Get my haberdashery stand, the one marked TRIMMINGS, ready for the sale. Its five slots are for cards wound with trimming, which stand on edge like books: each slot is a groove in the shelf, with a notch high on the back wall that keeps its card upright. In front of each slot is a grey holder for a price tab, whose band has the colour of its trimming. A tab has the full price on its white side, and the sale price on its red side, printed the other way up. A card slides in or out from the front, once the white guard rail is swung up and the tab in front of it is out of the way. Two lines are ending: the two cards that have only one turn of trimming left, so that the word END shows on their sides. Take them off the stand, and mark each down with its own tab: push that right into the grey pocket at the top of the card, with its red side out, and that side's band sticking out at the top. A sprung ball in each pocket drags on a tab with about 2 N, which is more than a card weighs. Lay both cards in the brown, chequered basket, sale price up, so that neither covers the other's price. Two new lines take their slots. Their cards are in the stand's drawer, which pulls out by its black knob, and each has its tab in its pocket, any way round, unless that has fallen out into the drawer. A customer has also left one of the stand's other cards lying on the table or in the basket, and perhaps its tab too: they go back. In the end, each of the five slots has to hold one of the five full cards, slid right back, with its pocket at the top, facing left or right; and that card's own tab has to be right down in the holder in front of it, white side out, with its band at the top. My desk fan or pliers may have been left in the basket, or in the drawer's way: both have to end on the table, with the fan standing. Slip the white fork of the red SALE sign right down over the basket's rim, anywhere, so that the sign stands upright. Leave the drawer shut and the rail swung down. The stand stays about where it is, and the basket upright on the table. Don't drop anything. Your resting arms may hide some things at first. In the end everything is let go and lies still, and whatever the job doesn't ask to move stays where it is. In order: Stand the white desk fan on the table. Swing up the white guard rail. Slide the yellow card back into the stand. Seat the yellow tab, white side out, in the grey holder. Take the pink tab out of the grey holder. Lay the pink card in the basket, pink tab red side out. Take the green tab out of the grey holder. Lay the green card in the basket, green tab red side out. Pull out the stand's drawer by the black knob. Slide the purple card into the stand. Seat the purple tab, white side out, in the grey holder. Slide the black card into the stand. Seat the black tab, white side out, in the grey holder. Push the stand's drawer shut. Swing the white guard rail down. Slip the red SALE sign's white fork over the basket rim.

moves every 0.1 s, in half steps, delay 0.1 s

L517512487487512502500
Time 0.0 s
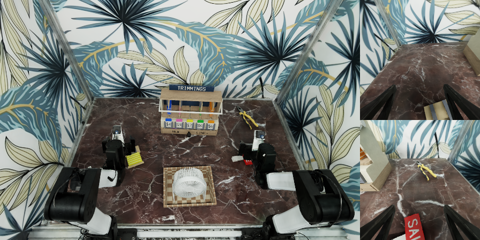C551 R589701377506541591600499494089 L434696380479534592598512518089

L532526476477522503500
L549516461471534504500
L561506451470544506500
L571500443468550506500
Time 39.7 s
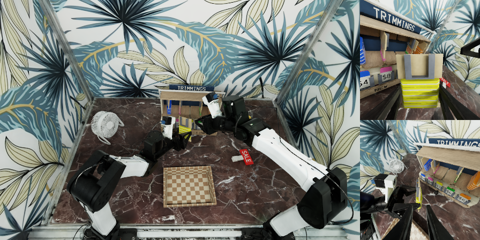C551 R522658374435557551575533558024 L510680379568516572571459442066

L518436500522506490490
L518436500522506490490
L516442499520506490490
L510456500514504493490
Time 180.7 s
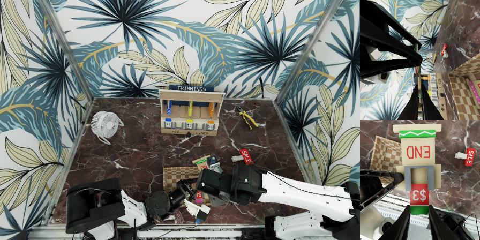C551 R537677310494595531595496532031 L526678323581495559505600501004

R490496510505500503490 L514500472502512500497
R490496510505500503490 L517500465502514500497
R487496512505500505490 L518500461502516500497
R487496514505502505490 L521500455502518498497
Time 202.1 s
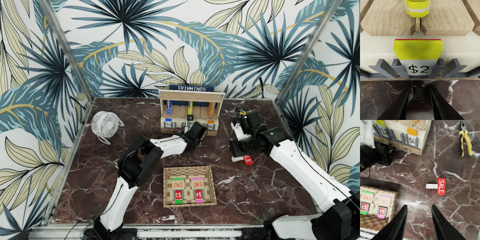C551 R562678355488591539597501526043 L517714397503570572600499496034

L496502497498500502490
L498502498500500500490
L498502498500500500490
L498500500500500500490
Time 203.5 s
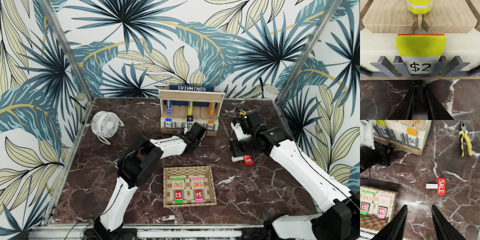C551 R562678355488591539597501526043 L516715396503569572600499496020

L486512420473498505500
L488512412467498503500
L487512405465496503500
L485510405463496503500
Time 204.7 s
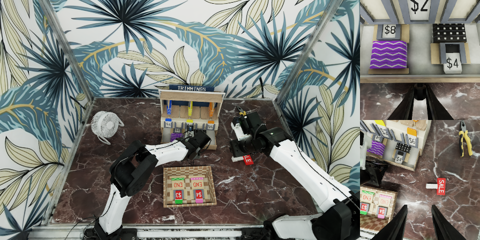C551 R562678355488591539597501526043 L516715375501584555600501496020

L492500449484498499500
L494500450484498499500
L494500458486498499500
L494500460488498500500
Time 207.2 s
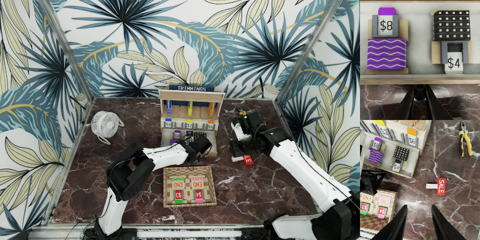C551 R562678355488591539597502526043 L515715365502589546600500497023

R442464523505484538500 L498484500502502502512
R430448535507480546500 L495468497501504506500
R422440541510478553500 L491442502503506505500
R418436542511476555500 L492414511506508499500
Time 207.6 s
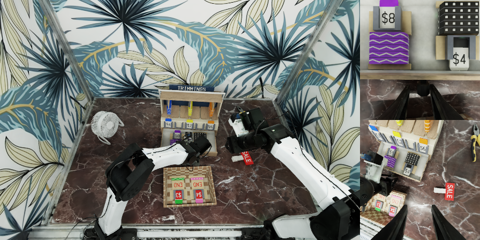C551 R555674358472588538594517531043 L513715363500590543600501498037

R420436541511476555500 L480416537513510497500
R425436538510478553500 L464430558515510495500
R438444532509482545500 L457458561513510498500
R441444531510484543500 L453482560510508500500
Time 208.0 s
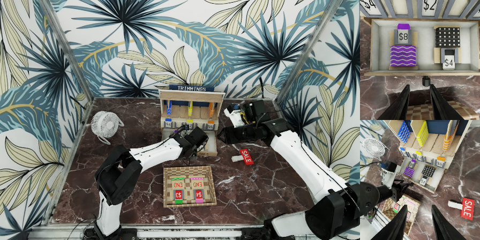C551 R545666364446576537583539541043 L508703369503588547600497498037

R445446528510484541500 L461496551510510502500
R449446528508486538500 L464500546510510502500
R463456523508488530500 L478496536510510502500
R465458521508490528500 L492496529508508500540
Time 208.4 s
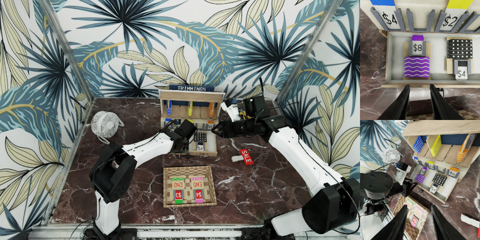C551 R540662367434567535574549545043 L502704373503588547600498499037

R470462518507490526500 L502498521508508500540
R469462520507492524500 L502504519508506502531
R474464519508492522500 L498506520507504504512
R476466518506494520500 L496508520505504503506
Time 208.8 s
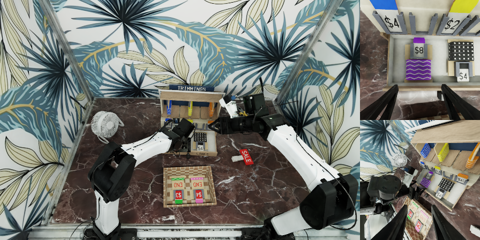C551 R536659369427560533568556548043 L501704375504588547600497498084

R478468516506494520500 L494512519505504503500
R480474518505494517500 L496512518505504505500
R482480519505494515500 L499512516505504505500
R486482518504496511500 L499512514505506505500
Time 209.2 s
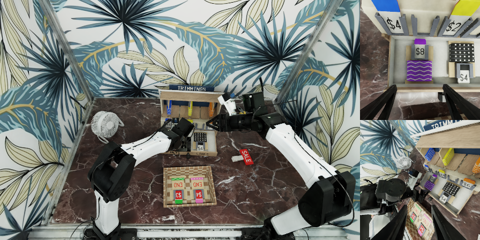C551 R534657371423555532563560549043 L501704375504588548600496499087

R489482512504496509500 L499512514505506505500
R492480509507498507500 L499512514505506505500
R494482507507498507500 L499512514505506505500
R494484507505498507500 L498512512503504505500
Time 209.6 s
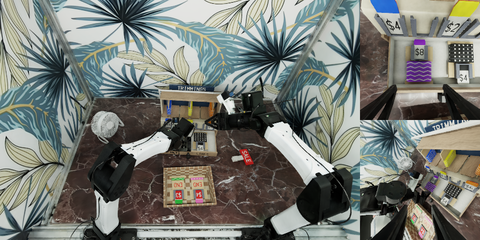C551 R533657372422554532562561550043 L501704376504587548600496498087

R495486505505498507500 L496512509
R497488504503498505500 L495510505
R497492504 L495506503
R500496502
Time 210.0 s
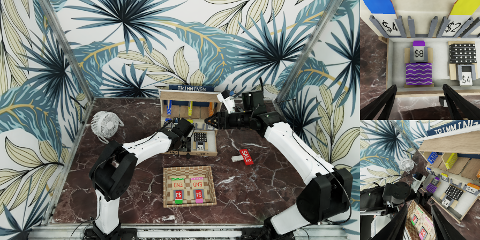C551 R532655373420551532560562551043 L501705377504587549600498496087

hold
hold
hold
hold
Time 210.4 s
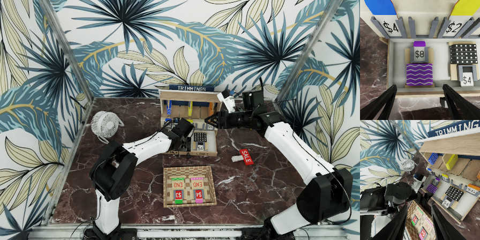C551 R532655373420551532559562552043 L501705377503587549600498496087

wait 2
L502502502
L503504507
L503512513502500498500
L506516520
L507518526
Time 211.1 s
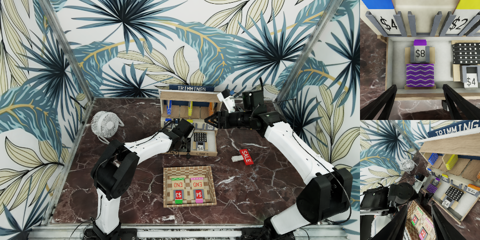C551 R532655373420551532559562552043 L500708378503587549600499497087

L507522526
L508518522
L508512520
L509506518
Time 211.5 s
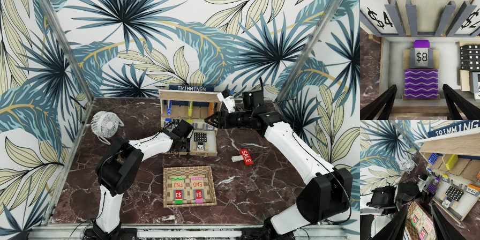C551 R532655373420551532559562552043 L500713380502587549600500497087

L509504518503504496500
L509504516
L508506512500502498500
L510504512
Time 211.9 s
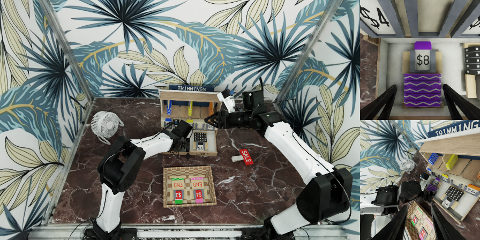C551 R532655373420551532559562552043 L500715382501587549600500497087

L511500508
L509498506
L509498504
L509498504
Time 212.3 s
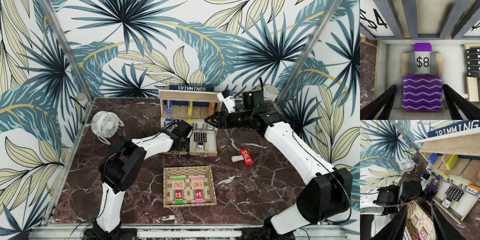C551 R532655373420551532559562552043 L500715383501587550600500497087

L509498504
L509496504
L508496502
L506496501
L506496501
L504496501
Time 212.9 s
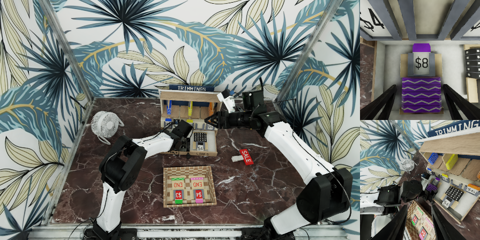C551 R532655373420551532559562551043 L500716383502587550600499497087

L502496500
hold
hold
hold
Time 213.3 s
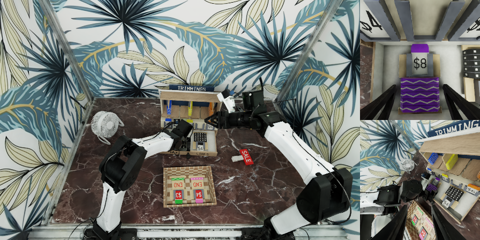C551 R532655373420551532559562551043 L501715383503587549600498496087

L498498500500500502470
L500498500500500502470
L500498500500500500484
L500498500500500500492
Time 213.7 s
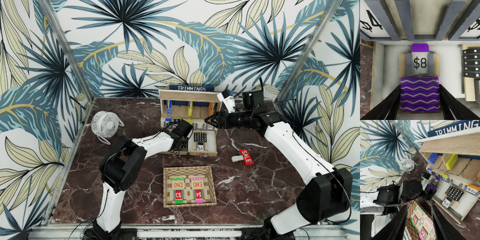C551 R532655373420551532559562551043 L501715383503587549600499496066

L502498502500500500492
L502498502500500500492
hold
hold
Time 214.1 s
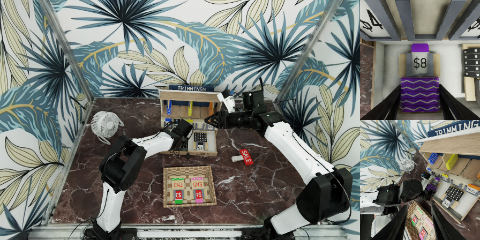C551 R532655373420551532559562551043 L501715383503587549600499496066

L497500493494500501490
L493502484487500503490
L492494480481500504490
L492488480475500503490
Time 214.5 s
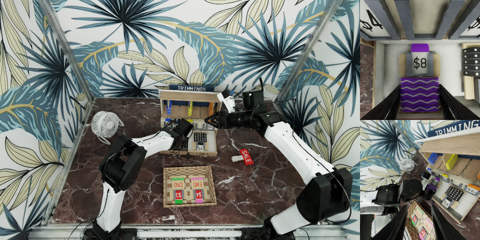C551 R532655373420551532559562552043 L501715382502589546600500496066

L493484482475500503490
L493482482475500501490
L492484480477498501490
L494484478479498502490
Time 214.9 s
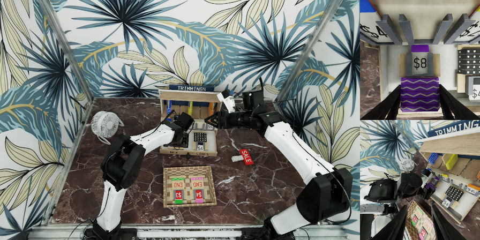C551 R532655373420551532559562552043 L501710383502592539600499495066

L493482466485496501490
L493480454489496502490
L497462446496498499490
L501434445503500496490
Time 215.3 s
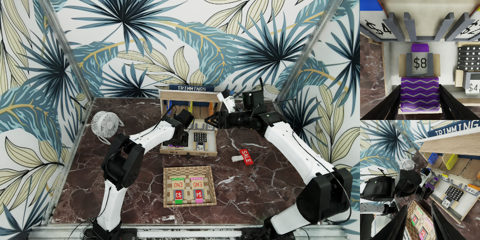C551 R532655373420551532559562551043 L499708380500595532600500497066

L510414461517506485490
L514410480531510478490
L511424496538510473490
L514434509545514470490
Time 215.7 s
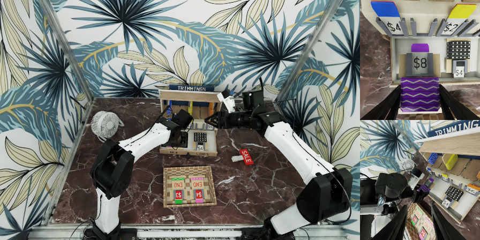C551 R532655373420551532559562551043 L500698375507592539600495495066

L518434520550516467490
L521426525552518466490
L523416529557518463490
L520410533559516461490
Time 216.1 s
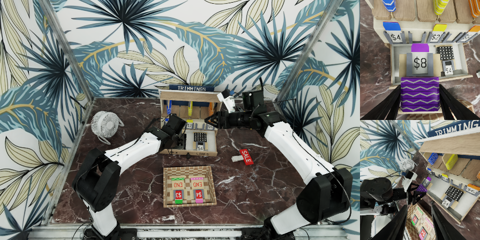C551 R532655373420551532559562551043 L500693375521582554598484487066

L519406528559518461490
L521402529561518461490
R486498509502502500500 L521398527561520460490
R474498519502506500500 L520394522563520460490
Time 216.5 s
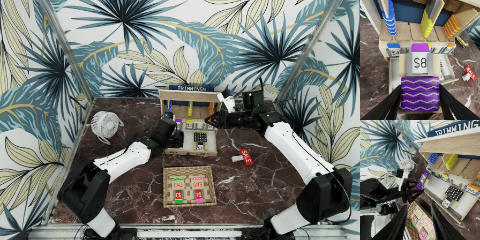C551 R532655373420551532560562551043 L500687378535564568594473477066

R449496530502506502500 L517392518561520460490
R432496533 L518392514559518463490
R435494529 L516398510554516468490
R446498526 L513408505549514471490
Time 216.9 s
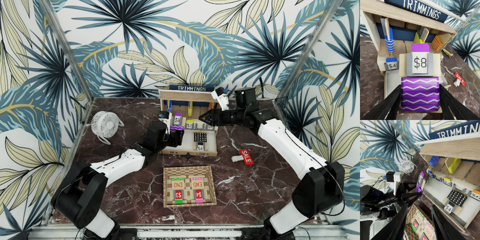C551 R525655377421551533561561551043 L501680380547544576587466465066

R455498521 L508418500542512474490
R460498518 L505428497537512477490
R464500515 L503434495535510481490
R469500514502500502500 L504442493530510484490
